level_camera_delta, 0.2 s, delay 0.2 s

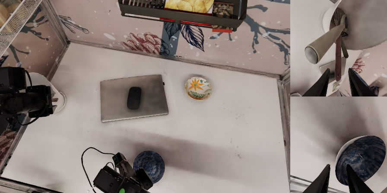R -21 711 11, 14 96 25, 79 -26 55, 35. L -340 597 275, 10 88 47, -10 -46 88, 41. Camera 758, 0 90 43, 100 0 0

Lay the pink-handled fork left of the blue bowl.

R516444501506503507510 L501518506500499502499
